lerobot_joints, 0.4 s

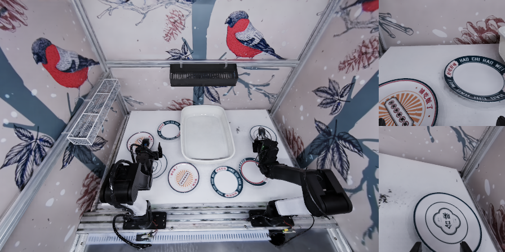R joints 5 80 23 42 22 -16, 383 -332 143, 92 -29 -27, -19 -92 35, 34. L joints 2 89 10 70 0 1, 362 309 119, 99 3 -17, 2 -100 -3, 93. Camera -132 99 868, 65 -2 -76, -2 -100 0
{"right_j1.pos": 5.1, "right_j2.pos": 80.2, "right_j3.pos": 22.6, "right_j4.pos": 42.4, "right_j5.pos": 22.2, "right_j6.pos": -16.0, "right_grip.pos": 37, "left_j1.pos": 2.0, "left_j2.pos": 89.1, "left_j3.pos": 10.4, "left_j4.pos": 70.3, "left_j5.pos": -0.3, "left_j6.pos": 0.6, "left_grip.pos": 100}

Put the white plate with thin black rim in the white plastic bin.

{"right_j1.pos": 9.5, "right_j2.pos": 92.0, "right_j3.pos": 41.7, "right_j4.pos": 13.7, "right_j5.pos": 39.5, "right_j6.pos": -41.7, "right_grip.pos": 36, "left_j1.pos": 2.0, "left_j2.pos": 89.1, "left_j3.pos": 10.4, "left_j4.pos": 70.3, "left_j5.pos": -0.3, "left_j6.pos": 0.6, "left_grip.pos": 100}
